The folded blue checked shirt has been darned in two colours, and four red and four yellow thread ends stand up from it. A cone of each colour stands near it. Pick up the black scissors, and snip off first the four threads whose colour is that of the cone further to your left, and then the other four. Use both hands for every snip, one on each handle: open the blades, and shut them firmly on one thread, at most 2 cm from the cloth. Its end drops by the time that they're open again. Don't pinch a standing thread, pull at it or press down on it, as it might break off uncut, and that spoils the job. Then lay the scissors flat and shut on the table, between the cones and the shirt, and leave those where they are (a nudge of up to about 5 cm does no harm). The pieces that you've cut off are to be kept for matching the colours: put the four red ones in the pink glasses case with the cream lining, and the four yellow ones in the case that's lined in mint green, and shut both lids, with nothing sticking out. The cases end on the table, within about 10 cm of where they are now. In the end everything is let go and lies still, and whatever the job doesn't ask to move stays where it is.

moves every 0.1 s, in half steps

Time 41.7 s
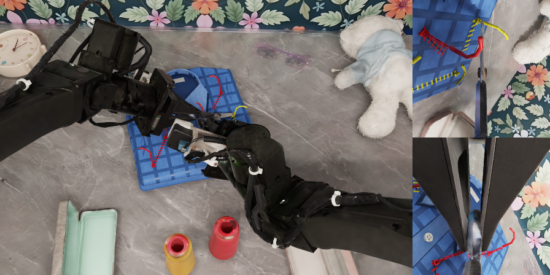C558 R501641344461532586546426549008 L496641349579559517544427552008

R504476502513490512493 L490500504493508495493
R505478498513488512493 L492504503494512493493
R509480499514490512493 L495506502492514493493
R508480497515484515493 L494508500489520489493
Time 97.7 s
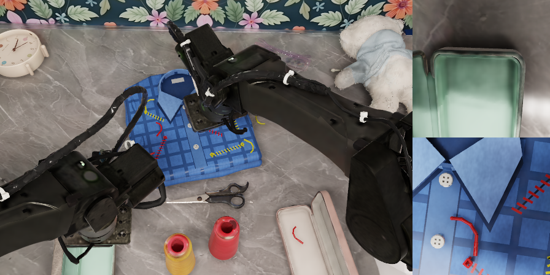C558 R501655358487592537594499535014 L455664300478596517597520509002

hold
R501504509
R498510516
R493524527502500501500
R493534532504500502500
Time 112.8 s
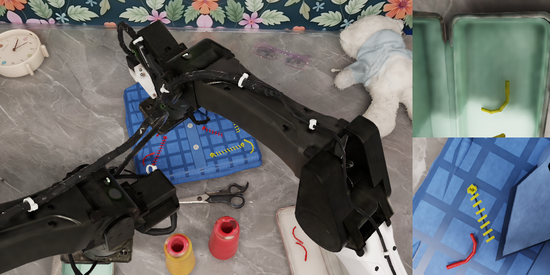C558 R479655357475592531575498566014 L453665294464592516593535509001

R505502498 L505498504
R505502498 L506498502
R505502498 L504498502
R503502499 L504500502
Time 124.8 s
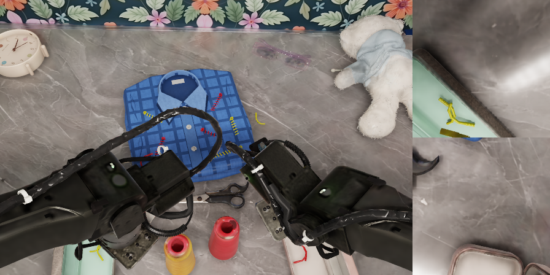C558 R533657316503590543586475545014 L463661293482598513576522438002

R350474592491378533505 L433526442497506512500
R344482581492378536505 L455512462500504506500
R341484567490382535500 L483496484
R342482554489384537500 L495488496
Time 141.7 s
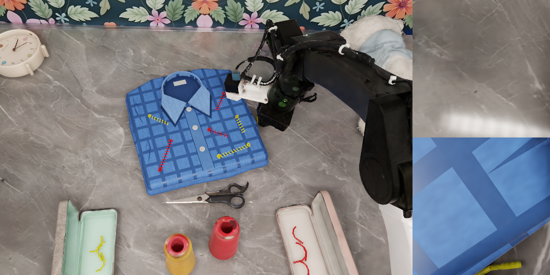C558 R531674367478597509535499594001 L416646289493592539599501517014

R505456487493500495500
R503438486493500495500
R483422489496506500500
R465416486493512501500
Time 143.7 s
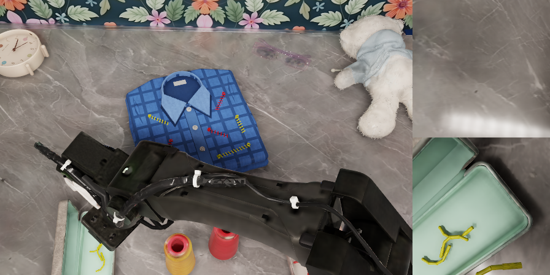C558 R458660300464593506559518579001 L416646289493592539599501516014

R447484409506522528500
R471492419505518526500
R490484446504512521500
R496472468506510518500
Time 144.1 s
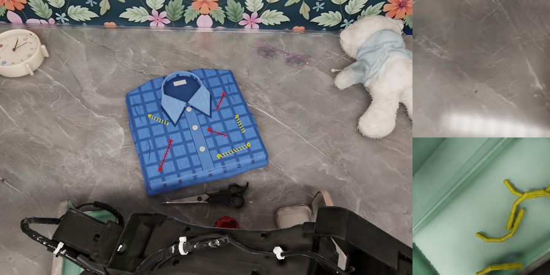C558 R459669284464593505562520576001 L416646289493592539599501516014

R485452494508508518500
R484446508508506516500
R485446511508504516500
R484446513508504516500
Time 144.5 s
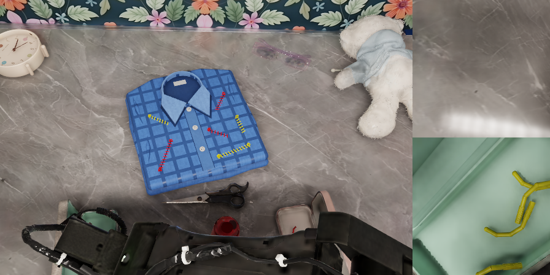C558 R459670282463593506563521575001 L416646289493592539599501516014

R486446514507504514500
R487446512507502514500
R487450512505502513500
R488464508505502509500
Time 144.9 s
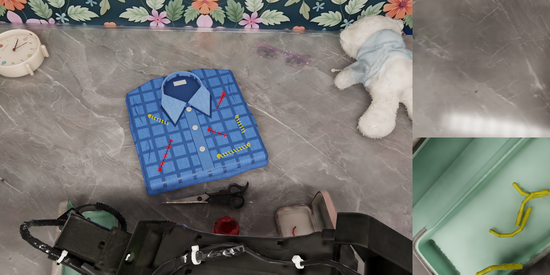C558 R458664283458590509563522575001 L416646289493592539599501516014

R491482505
R494498504
R495500502
R496502500
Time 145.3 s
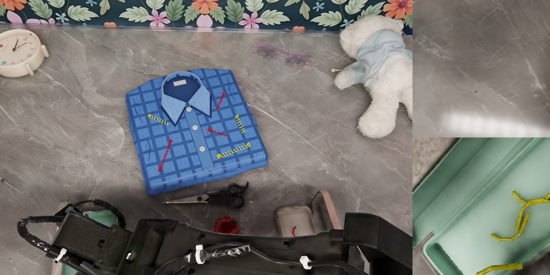C558 R457663283457590510563522574001 L416646289493592539599501516014

R498504499
R501506498
R501508498
R501508498
R501508498
R501508498
R503510499
R503508499
R503510499
R503510499
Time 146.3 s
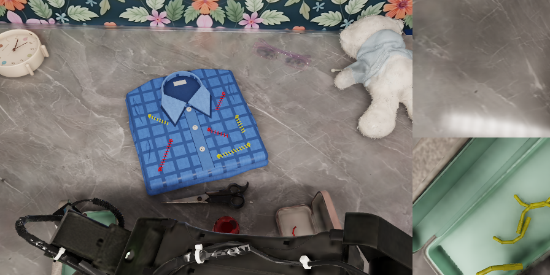C558 R456662284456589510563522574001 L416646289493592539599501516014

R503508499
R503504499
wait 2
R498502499
R494506500501500503500
R487514501
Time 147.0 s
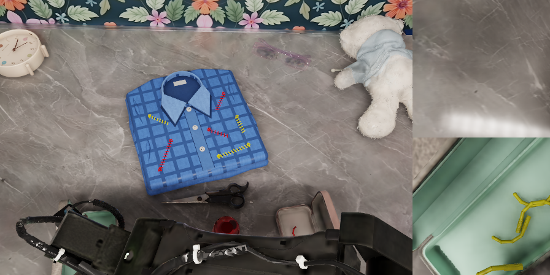C558 R457663284457590510563522574001 L416646289493592539599501516014

R480524502500502504500
R477530504
R477530504
R480520502500502504500
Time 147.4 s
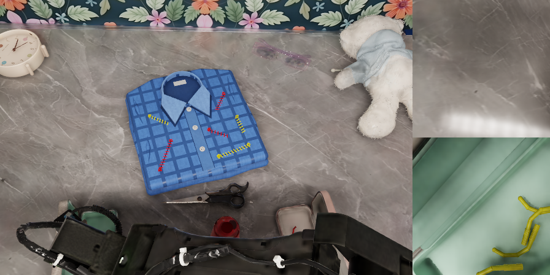C558 R455669283458590509564522574001 L416646289493592539599501516014

R481512503
R486504503
R485496505
R488492504502500505514
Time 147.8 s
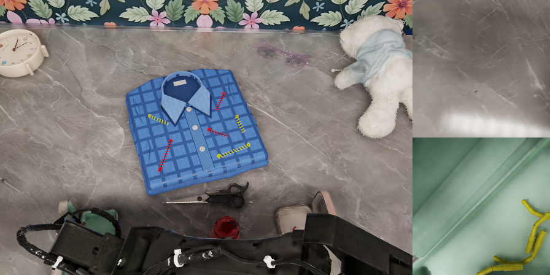C558 R454671283458590509564522574003 L416646289493592539599501516014

R488494504503500503514
R490494504503500503510
R492496503
R495498502
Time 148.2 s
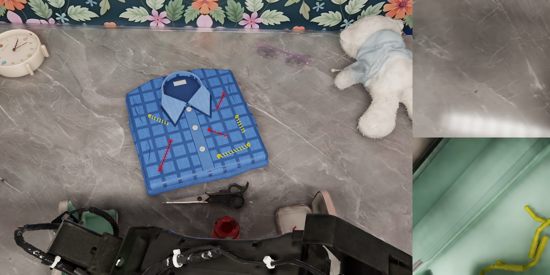C558 R453670283457590510564522574014 L416646289493592539599501516014

R497498503
R504492500500500500500
R514486497499500497500
R538466492498506495500 L509496493498494499500
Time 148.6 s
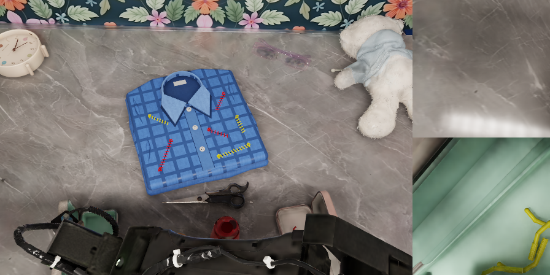C558 R453670283457590510564522574014 L416646289493592539599501517014

R564446487499510493500 L516492487495488496500
R604420478500522489500 L539482490499480493500
R633398470500530489500 L554470494503472493500
R658396463501538487500 L588472497504480491500
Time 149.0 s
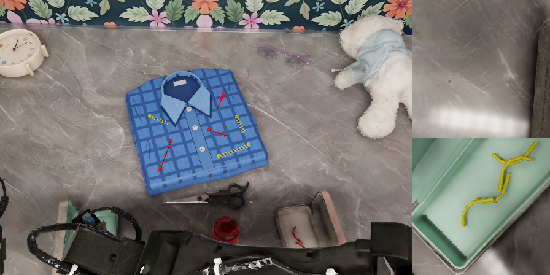C558 R466660280462591514571520568014 L426644287498593538599496515014

R676406462502540486500 L606482494502486490500
R690434470501540483500 L606502494501494492500
R697454479501538481500 L596514498500496494500
R705478495500538478500 L561516503503494497500
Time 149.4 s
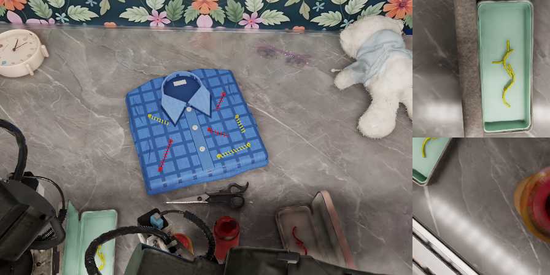C558 R491647275467592521582517555014 L445644284506594534600491505014

R708494503500534478500 L536516506504496502500
R709504517500534478500 L512512507506494502500
R708508529500534478500 L501508509507494505500
R692508544501528481500 L494504508507494505500
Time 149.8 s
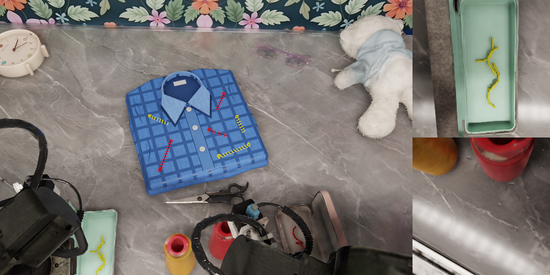C558 R520644278476593527591512539014 L449646284507594533599491507014

R680510550501520483500 L494504508507496505500
R662510553501518483500 L493504508506496507500
R644512550497516486500 L493504508504498506500
R606514531494512489500 L493502506504498506500
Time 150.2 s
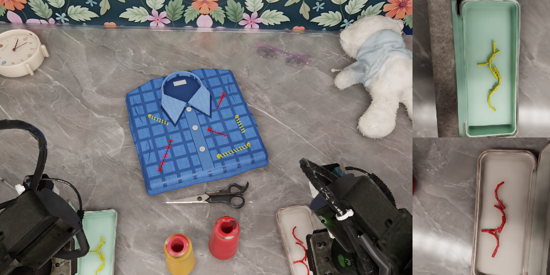C558 R543643290485593534598508521014 L449646284506594534599491507014

R576516514492510493500 L496502505
R538514492493500497500 L497502503
R518514483494496498500
R508512480494494500500
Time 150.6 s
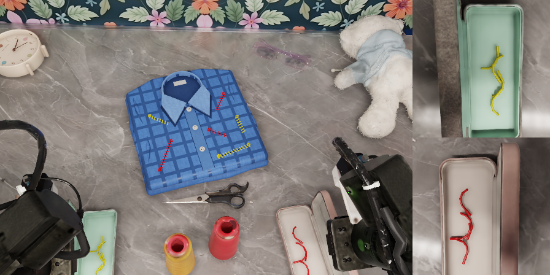C558 R552644295490594534599505514014 L448646285504593536599493508014

R508512480494494500500
R508512480494496500500
R508512480494498500500
R507510483
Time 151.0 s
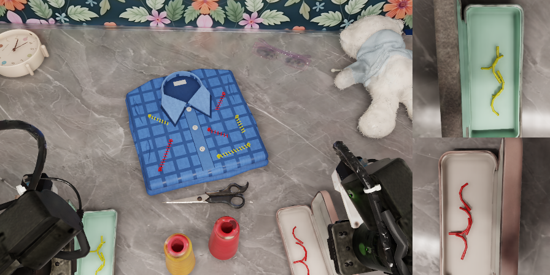C558 R552645293490594532599505516014 L448646285504593536599493508014

R505504489
R502502494
hold
hold
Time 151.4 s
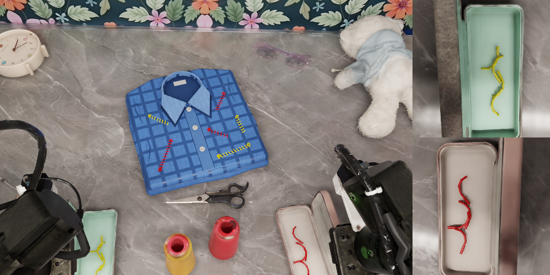C558 R553645292490595531599505516014 L448646285504593536599493508014

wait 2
R492502499495488511500 L508502497494512489500
R484502498489478521500 L515504495489522478500
R484502508482470538500 L515504500484534459500
R482498517481464553500 L517496501484546439500
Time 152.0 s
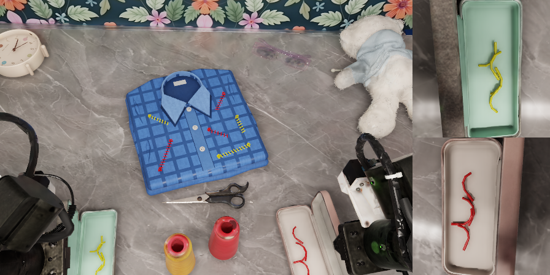C558 R555646293480595525597516517014 L446648286514594530598483507014

R496506531476472557500 L499502517486534434500
R505514541475480557500 L489508528491524433500
R503520540479488546500 L492522531493516448500
R501524539488492534500 L496532531497510460500
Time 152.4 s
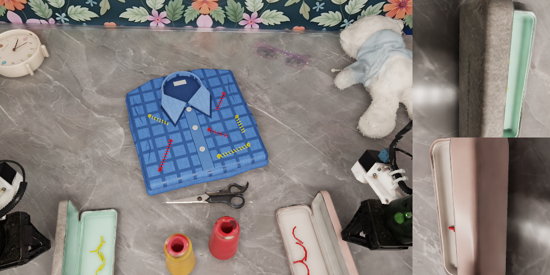C558 R560653298459591507591540511014 L438652290536591521591460515014

R488522525500490522500 L516530519502512473500
R483522519505492515500 L524526514508510480500
R482520508504494510500 L525516508508510486500
R485524500500496506500 L521516502505508489500
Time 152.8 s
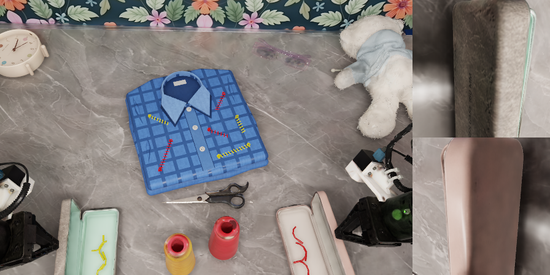C558 R558655299450587505586549512015 L440656292545587520587453512014

R495524502 L512516498500506494500
R501524503 L508516497
R502522505499498493500 L507516499498502499500
R500522506499500493500 L509514499498498499500
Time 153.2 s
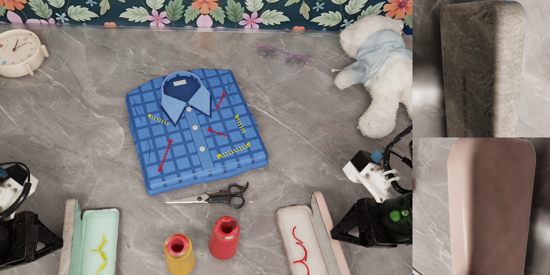C558 R556655299448585505585552513015 L441656292548585521586450509014

R491524507499502493500 L517514505498494499500
R484524508499506491500 L523514507497492501500
R477528510502506490500 L537510511499492497500
R476528512505508489500 L544504518504492495500
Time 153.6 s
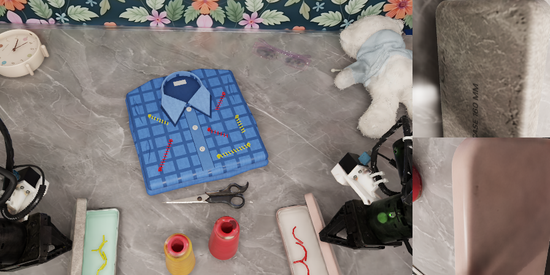C558 R551656298446584504584553513015 L445659292545587520587452511014

R475534514505508489500 L548508520505492493500
R475538514505508489500 L550512520507494494500
R477542510502506490500 L543518516505496493500
R482542506502504490500 L539522510502498494500
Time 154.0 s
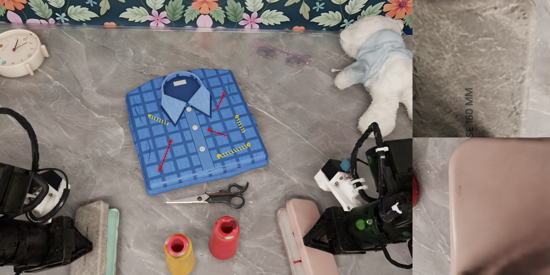C558 R546661298449586505585550514015 L452662292546587520587452509014

R488532502501502492500 L526520506
R489524500498500495500 L518514503501498498500
R501506492495502491500 L502498494496498505500
R513492484491502485500 L490486483489498511500
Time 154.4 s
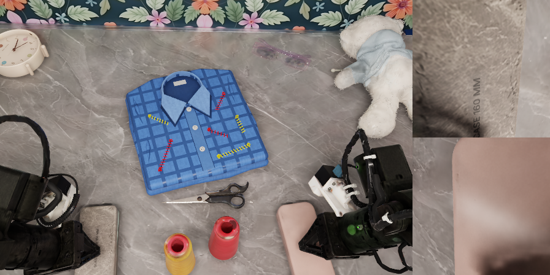C558 R545665296452588504587547514015 L454665291544588518588454510014

R530468484494506472504 L470460479489492526505
R544442488503508462500 L454436481496488537505
R552422495520512450516 L446416484510482549516
R561420495530518443514 L437414481519474560513
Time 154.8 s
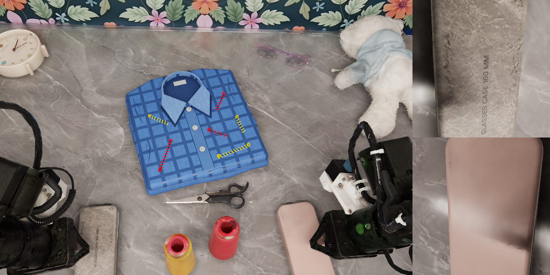C558 R550656296467594511594531515029 L450656290528594521594469511028

R551434482533516446520 L453430472522478557520
R544446481534516453514 L465442470525482549514
R527462483526508468512 L479462476519488534513
R514468493522504479505 L489468485515494521506
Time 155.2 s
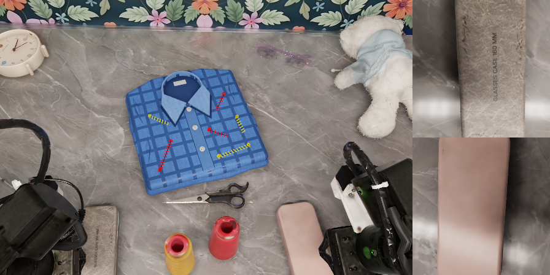C558 R553648291485595527598510518049 L449649284508595531599489507048

R508478501513506488500 L490476498511492511500
R505482509509506493500 L490480503508492506500
R506484511508508497500 L491484505506492502500
R502484512507506499500 L496484505504494502500
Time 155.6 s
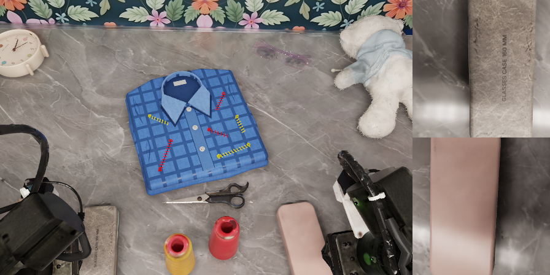C558 R554647290489595529598506517050 L448648284503594534599493509049

R500484511507504499500 L498484506
R500484511504502500500 L498484504
R498486510 L498488504
R500492506 L497494501
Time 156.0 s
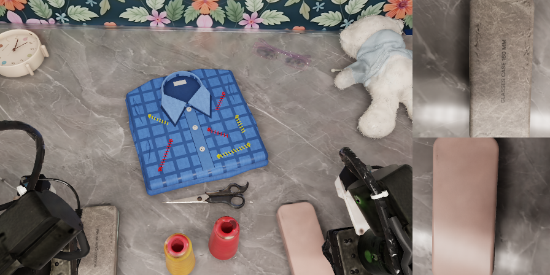C558 R553645291489594531598506517050 L448647284503593535599493510049

hold
hold
hold
hold
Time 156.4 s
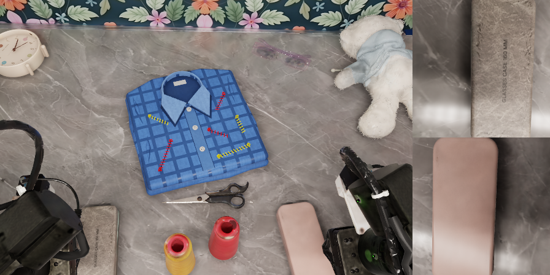C558 R554645291489594532598506517050 L447646284503593535599493510049

hold
hold
hold
hold
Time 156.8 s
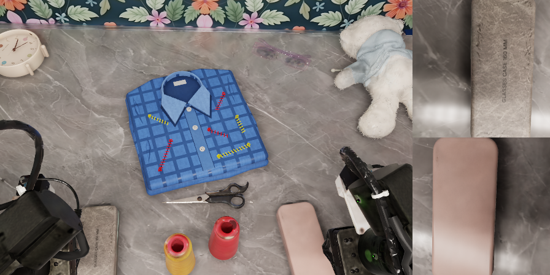C558 R554645291489594532598506517050 L447646284503593535599493510049

hold
hold
hold
hold
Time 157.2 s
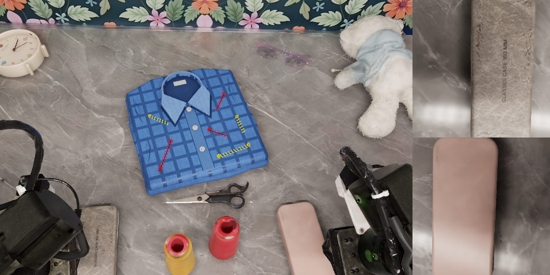C558 R554645291489594532598506517050 L447646284503593535599493510049

hold
hold
hold
